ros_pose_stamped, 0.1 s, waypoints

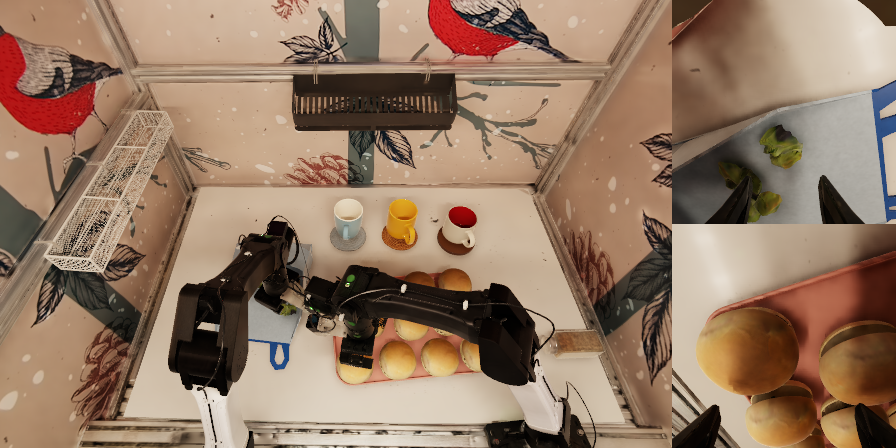R 213 27 86, -1 -12 -99, 95 -30 2, 92. L 350 213 50, 0 0 -100, -84 55 0, 49. Camera -74 108 897, 61 -5 -79, -10 -99 -1
right_pose: {position: {x: 0.2131, y: 0.0274, z: 0.0860}, orientation: {x: 0.804, y: 0.591, z: -0.042, w: 0.045}}
right_gripper: {position: 0.0923}
left_pose: {position: {x: 0.3505, y: 0.2130, z: 0.0498}, orientation: {x: -0.475, y: 0.880, z: 0.000, w: 0.001}}
left_gripper: {position: 0.0488}

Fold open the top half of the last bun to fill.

right_pose: {position: {x: 0.2015, y: 0.0416, z: 0.0890}, orientation: {x: 0.804, y: 0.592, z: -0.032, w: 0.040}}
right_gripper: {position: 0.0926}
left_pose: {position: {x: 0.3505, y: 0.2107, z: 0.0498}, orientation: {x: -0.474, y: 0.881, z: -0.006, w: -0.001}}
left_gripper: {position: 0.0489}
